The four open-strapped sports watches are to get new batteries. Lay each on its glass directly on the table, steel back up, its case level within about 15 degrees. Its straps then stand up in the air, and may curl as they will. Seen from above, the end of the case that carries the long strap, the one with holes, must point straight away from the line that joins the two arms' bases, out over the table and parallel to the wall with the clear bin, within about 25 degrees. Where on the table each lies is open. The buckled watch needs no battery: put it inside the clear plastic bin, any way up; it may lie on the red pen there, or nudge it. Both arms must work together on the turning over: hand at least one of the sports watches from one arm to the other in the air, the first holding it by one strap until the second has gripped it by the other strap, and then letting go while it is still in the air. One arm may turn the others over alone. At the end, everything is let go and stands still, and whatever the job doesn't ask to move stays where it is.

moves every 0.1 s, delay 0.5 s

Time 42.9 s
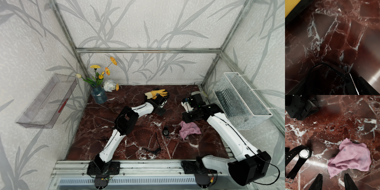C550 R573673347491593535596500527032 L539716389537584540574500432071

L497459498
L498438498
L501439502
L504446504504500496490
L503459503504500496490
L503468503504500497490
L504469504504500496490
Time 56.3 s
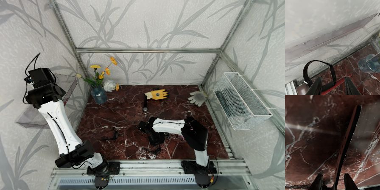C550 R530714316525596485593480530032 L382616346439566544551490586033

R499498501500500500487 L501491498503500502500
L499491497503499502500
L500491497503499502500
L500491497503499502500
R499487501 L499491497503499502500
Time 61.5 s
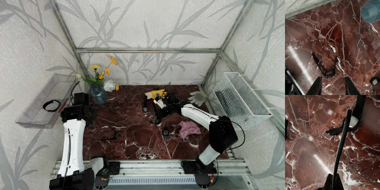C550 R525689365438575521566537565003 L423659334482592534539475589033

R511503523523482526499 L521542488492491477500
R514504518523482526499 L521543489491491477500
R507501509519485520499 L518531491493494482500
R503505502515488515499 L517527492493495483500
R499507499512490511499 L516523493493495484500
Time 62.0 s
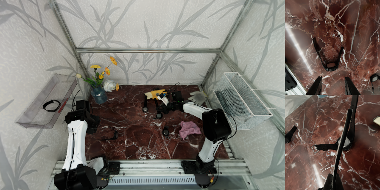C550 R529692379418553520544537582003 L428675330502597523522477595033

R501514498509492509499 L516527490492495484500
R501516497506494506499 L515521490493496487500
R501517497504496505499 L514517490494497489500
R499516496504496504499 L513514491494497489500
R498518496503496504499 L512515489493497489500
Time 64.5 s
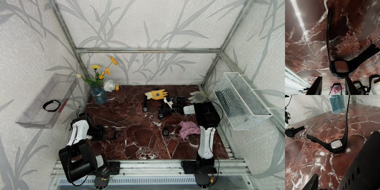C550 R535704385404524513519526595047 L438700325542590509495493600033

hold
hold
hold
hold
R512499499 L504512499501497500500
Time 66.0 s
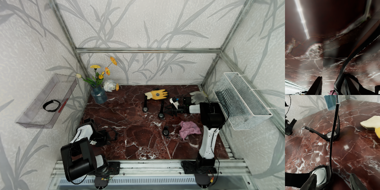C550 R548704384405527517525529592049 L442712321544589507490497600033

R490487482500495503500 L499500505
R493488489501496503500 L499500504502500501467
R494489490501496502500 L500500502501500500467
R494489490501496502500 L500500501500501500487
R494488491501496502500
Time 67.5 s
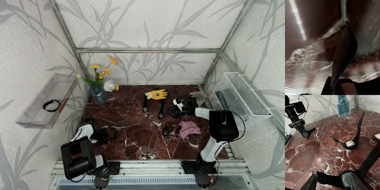C550 R548688370404523514520525595049 L442712325543590511490493599003

L500483498
L500484499
L499484500
L499484501
L499485500
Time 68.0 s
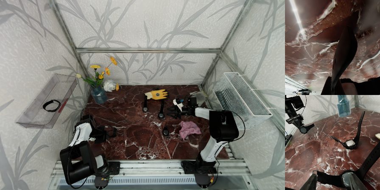C550 R548688370404524514520526595049 L442704325543590511489493599003

L499488500
L499490500
L499492501
L498492502
L498493502503500502498
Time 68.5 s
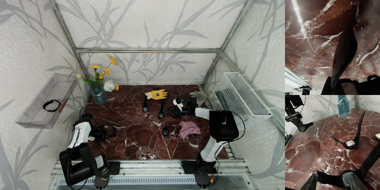C550 R548688369404524514520526595049 L442700325543590510489494599003

L498493502503500502498
L498494502
L498497501
hold
hold
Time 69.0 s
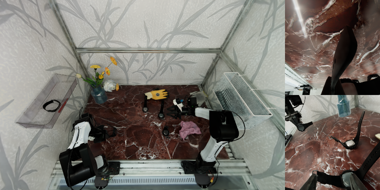C550 R548688370404523514520526595049 L442699324544589510489495599003

hold
L503500500503504499498
L507500500506508499498
L512499500510514498498
L516500500513518497498
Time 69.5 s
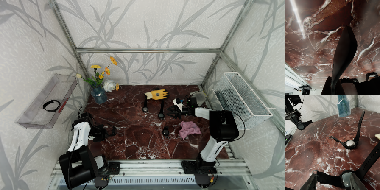C550 R548688370404523514520525595049 L442698325542590512490492599003

L519502500515521495498
L520502500516522495498
L521501502517523495498
L522500503518523495498
L522500503519523494498
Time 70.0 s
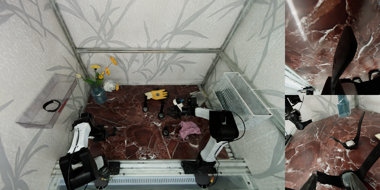C550 R548688370404523514520525595049 L443697325542590513498486599003

L521501503519523494498
L521500503519523494498
L521500503520524494498
L522499503521524494498
L522499503521523494498
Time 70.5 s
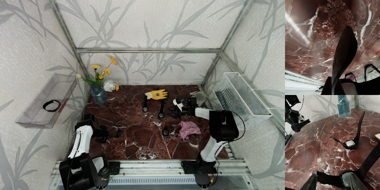C550 R548688370404523514520525595049 L449697324549586516523470592003

L522498504521523494498
L522498504521522494498
L521498504522522494498
L521498503522522493498
L521497504522522493498
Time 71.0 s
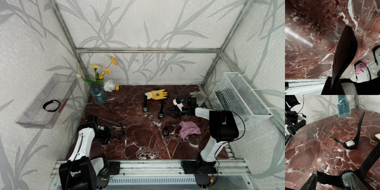C550 R548688370404523514520525595049 L455697324557580518545451575003

L522497504523522493498
L522497504523522493498
L522497503523522492498
L522496504524522492498
L522496503524522491498
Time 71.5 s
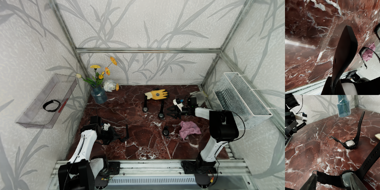C550 R548688370404523514520525595049 L461696323564575518560437549003

L522496503523521491498
L522496503523521491498
L522496503524521491498
L522496503524521490498
L522496503524521490498
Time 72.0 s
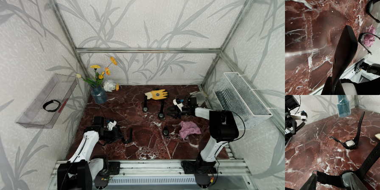C550 R548688370404523514520525595049 L468696324572568517566426516003

L522495502524521490498
L522495502525520489498
L521494501525520489498
L521495501525520488498
L522494501525520488498
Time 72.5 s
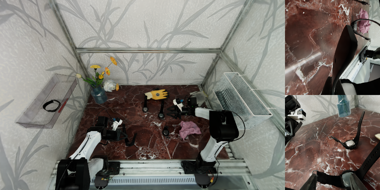C550 R548688370404523514520525595049 L474696324579560513561423482003

L522494501525520487498
L521493500526520487498
L521492500526519486498
L521492499526519486498
L521493499525519486498
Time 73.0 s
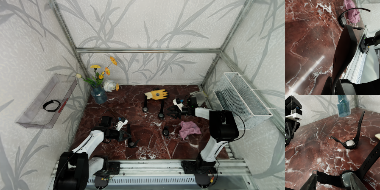C550 R548688370404524514520525595049 L481696324585552508548428450003

L520492499526519485498
L520492499526519485498
L520490498526519484498
L519492498526519484498
L518493499527519483498
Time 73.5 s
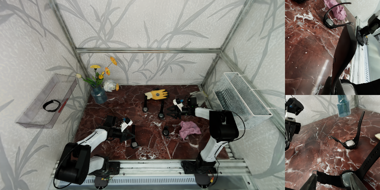C550 R548688370404524514520525595049 L487696324590543500528441425003

L515500501522514485498
L512506502517510487498
L508515501513507489498
L505523498509505491498
L504516496507504492498
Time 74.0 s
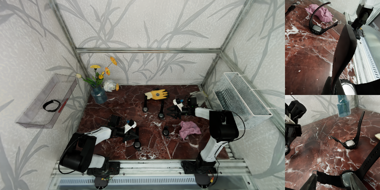C550 R548688370404524514520525595049 L494697324593534490505459409003

L503503497507504493498
L503497497506503494498
L502498496504503496498
L501499496503502496498
L501499495502502497498
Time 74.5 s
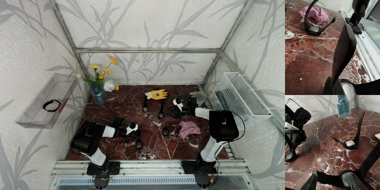C550 R548688370404524514520525595049 L497705325595529486495470405003

L500499495501502497540
L500499496500502498540
L500499497499502498534
L500499498499501499509
L500499498499500499505
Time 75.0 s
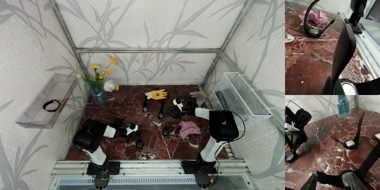C550 R548688370404524514520526595049 L497705325595527486493475403003

hold
hold
hold
L488498503
L476496505
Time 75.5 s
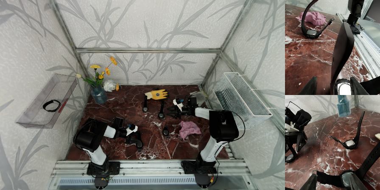C550 R548689370404524514520526595049 L497705324596525485491476403049

L467494506
L465493502
L475497489497504500500
L474481482495504500500
L471463484496504500500
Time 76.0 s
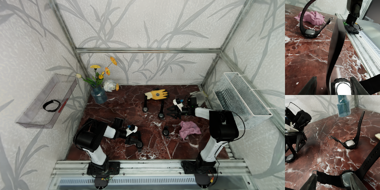C550 R548689370404524514520526595049 L496705324596524485491476403049

L477466489497503501500
L486478487496504501500
L495490480494505502500
L498495483494505502500
L498497488495504503500
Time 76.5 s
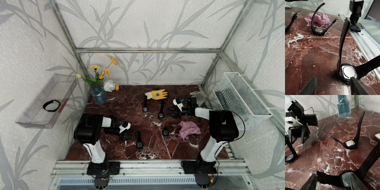C550 R548689370404524514520526595049 L485701329596524488493480402049

L498498491496503503500
L498499494496502502500
L499499497497501501500
L499499499
hold
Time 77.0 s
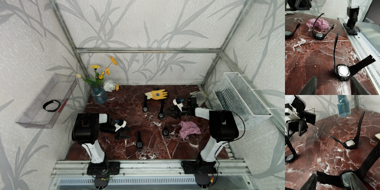C550 R548689370404524514520526595049 L480695329597523488492480402049

hold
hold
hold
hold
hold
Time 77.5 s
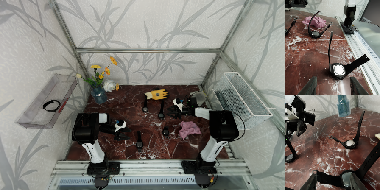C550 R548689370404524514520526595049 L480694327596524485490477403049

hold
hold
hold
hold
hold
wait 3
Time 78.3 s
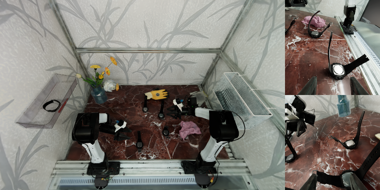C550 R548689370404524514520526595049 L480694326596524484490476403049

done
